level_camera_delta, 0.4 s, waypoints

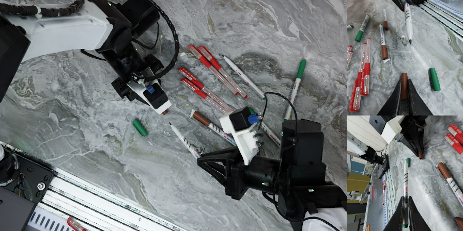R 60 670 11, -84 50 21, 54 71 45, 9. L -33 728 131, 49 65 -59, -78 3 -62, 12. Camera 746, 0 99 14, 100 0 0

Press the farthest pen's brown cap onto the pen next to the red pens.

R500500500500500500491 L494447496512497481488
